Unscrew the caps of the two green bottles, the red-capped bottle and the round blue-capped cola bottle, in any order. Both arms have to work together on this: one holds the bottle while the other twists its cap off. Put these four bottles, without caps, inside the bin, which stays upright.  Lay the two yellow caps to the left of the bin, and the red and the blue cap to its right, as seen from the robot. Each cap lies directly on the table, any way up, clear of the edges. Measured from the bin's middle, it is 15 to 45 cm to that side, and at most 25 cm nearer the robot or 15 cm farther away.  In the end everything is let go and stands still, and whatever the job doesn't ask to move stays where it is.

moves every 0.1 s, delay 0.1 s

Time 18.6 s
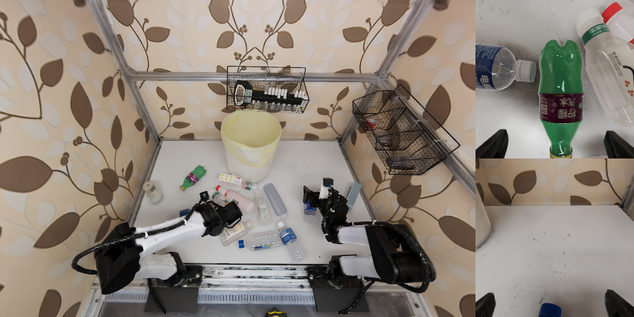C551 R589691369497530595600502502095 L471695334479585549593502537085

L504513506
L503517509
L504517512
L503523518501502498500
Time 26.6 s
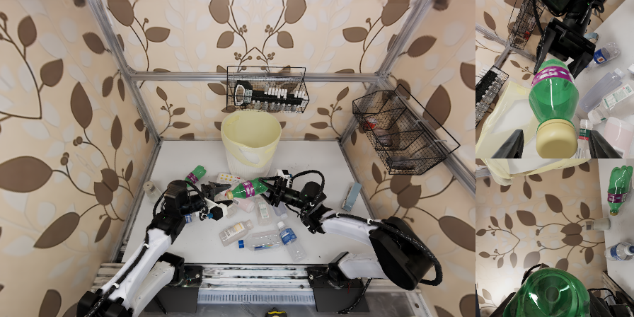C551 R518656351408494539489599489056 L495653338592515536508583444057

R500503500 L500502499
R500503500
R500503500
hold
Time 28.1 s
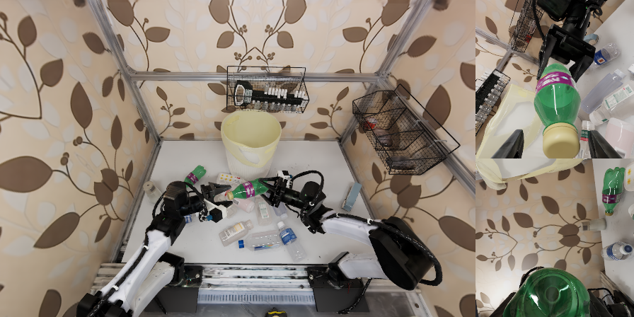C551 R519658351408496539490599487056 L494652336592513536509584447057

R500498500 L500505497
R500498500 L501507500496500501460
R500498500 L501508501496500501460
L501507501497500501476
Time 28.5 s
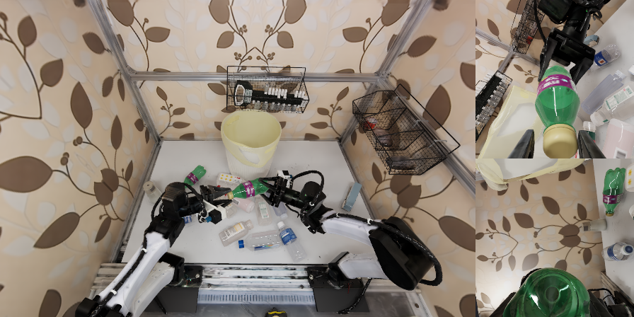C551 R519657351409495540489599488056 L494652336592514536508584446029

L501505501498499501486
L501504501491498498486
L500504502484497495486
L499504502463494487490
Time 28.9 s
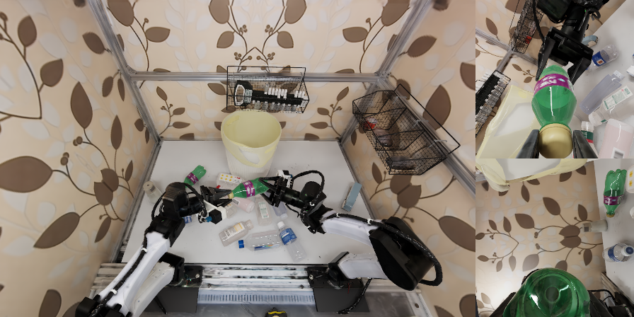C551 R519657351409495540489599488056 L494652336592514536509582444029

L499504501445492480490
L499503500431490474490
L499503499424489471490
L499503499420489469490
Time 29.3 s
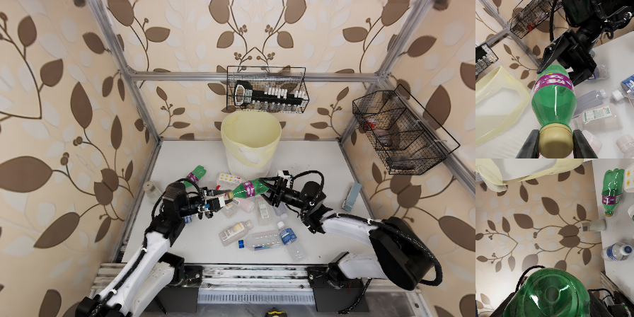C551 R519658351408496540490599487056 L494652336592514537528540413029

R500497500 L499503499418489469490
R500497501 L498503498418489468490
R500497501 L498503497418489468490
R500497501 L499502497419490468490
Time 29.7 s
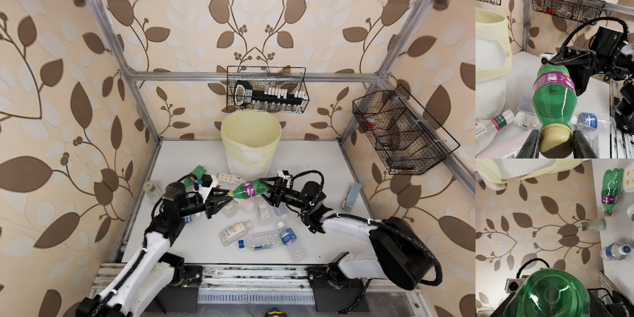C551 R519658351408496539491599487056 L494652336592515537540471413029

R500497500 L499502496420491468490
R500497500 L495501494431492473490
R499497499 L491501490442495477490
R499498499 L490499488462498484490
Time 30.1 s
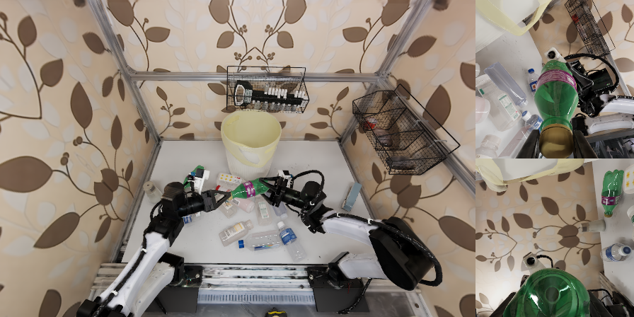C551 R519658351408496539491599488056 L492652337591516538529410468029

R500498500 L490498489477500490490
L495499490488502495490
L499500493494503498490
L501500494497503499490
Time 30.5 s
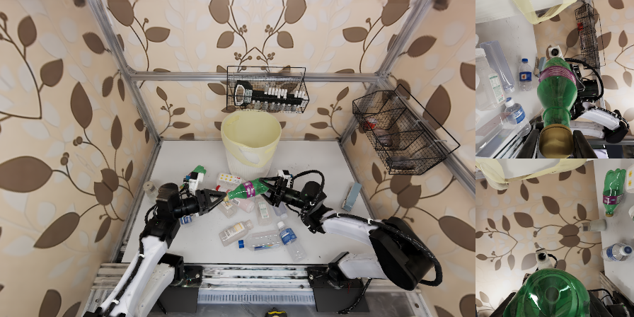C551 R519657351408495539490599488056 L489651336591516537522404486029

L501498496
L501498497
L500497497
L500497498
